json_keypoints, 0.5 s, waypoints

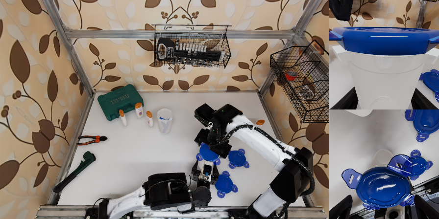R 235 -128 165, -1 0 -100, -57 -82 1, 93. L 223 -127 65, 97 -25 3, -25 -97 4, 73. Camera -119 61 887, 63 1 -78, 0 -100 -1
{"right": {"points": [236.3, -128.1, 285.0, 267.8, -81.6, 164.7, 202.8, -174.6, 165.3]}, "left": {"points": [107.2, -96.2, 61.4, 211.5, -171.3, 66.4, 235.0, -81.8, 63.1]}}

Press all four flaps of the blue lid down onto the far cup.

{"right": {"points": [225.4, -135.5, 281.8, 279.7, -105.4, 164.3, 179.3, -159.6, 159.6]}, "left": {"points": [106.1, -90.2, 42.6, 211.6, -160.1, 36.6, 232.5, -81.3, 42.1]}}
